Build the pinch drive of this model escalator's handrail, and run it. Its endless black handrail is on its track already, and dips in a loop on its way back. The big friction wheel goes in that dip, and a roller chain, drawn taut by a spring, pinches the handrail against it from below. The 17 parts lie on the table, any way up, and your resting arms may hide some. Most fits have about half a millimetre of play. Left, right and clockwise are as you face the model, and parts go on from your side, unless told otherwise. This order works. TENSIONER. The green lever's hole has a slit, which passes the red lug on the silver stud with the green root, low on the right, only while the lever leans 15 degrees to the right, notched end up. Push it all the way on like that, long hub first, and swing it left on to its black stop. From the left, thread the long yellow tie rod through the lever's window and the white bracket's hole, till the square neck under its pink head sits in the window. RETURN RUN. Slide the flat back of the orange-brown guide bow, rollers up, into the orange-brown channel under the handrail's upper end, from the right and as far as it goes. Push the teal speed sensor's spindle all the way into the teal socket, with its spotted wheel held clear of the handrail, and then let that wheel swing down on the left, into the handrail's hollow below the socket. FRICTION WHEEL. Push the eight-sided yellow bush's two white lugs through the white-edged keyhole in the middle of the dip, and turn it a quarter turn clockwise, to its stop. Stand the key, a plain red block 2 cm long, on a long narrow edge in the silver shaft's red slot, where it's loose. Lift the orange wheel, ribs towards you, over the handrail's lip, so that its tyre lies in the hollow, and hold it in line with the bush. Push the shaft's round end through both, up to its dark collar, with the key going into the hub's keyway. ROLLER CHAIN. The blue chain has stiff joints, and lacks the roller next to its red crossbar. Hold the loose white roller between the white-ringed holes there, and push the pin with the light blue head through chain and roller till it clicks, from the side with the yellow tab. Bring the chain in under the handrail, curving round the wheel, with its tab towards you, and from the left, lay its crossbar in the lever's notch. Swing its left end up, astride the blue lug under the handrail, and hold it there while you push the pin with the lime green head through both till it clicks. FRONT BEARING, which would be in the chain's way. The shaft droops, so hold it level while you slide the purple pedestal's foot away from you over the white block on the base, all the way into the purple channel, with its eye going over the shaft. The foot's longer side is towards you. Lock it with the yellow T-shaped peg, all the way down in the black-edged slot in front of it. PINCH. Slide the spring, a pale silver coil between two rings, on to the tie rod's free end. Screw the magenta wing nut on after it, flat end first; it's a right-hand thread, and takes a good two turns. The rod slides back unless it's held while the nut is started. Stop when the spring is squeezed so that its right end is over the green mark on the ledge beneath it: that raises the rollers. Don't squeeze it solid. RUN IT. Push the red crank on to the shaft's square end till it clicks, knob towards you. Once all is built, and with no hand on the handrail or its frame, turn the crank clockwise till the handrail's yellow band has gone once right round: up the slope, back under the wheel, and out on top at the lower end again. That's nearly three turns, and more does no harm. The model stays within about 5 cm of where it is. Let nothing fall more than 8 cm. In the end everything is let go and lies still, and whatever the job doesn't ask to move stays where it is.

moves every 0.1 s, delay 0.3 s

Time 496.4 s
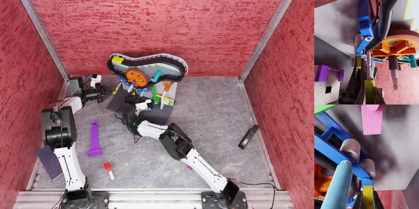C556 R473714415516500599499600500012 L447701408589517542523403489012

L500500503500501501490
L501500505499502501490
L501499507500503501490
L502503507499503500490
L503510506497503500490
L503516505496502499490
L502515505496501499490
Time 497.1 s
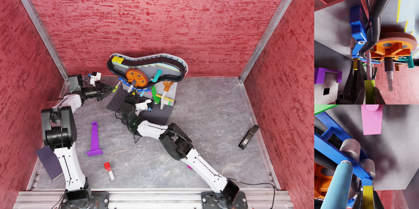C556 R473714415516500599499600500012 L447697409590517541524404486012

L502512504497501499490
L501510505
L502510505
L502510505
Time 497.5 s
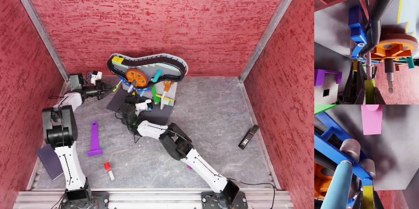C556 R473714415516500599499600500012 L448698410590517539524404487012

L501511505497500500490
L501511506497500500490
L501510506
L501511505
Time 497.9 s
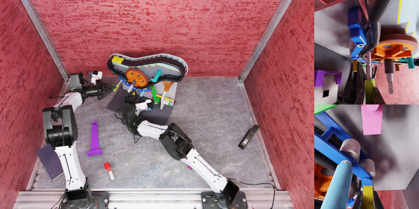C556 R473714415516500599499600500012 L448698410590517539524404486012

L501512505497500500490
L500512505
L500512506
L500512506
